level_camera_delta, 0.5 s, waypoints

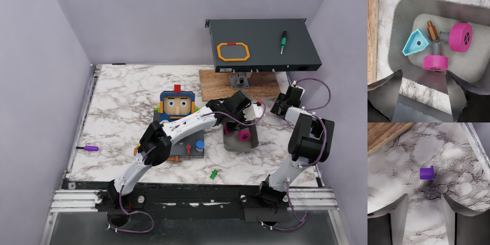R 497 908 586, 35 69 63, 88 0 -48, 49. L 234 824 486, 58 73 35, 20 29 -94, 66. Camera 956, 0 87 49, 100 -1 0

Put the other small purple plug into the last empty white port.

R514519522501505500501 L500500500500500500501
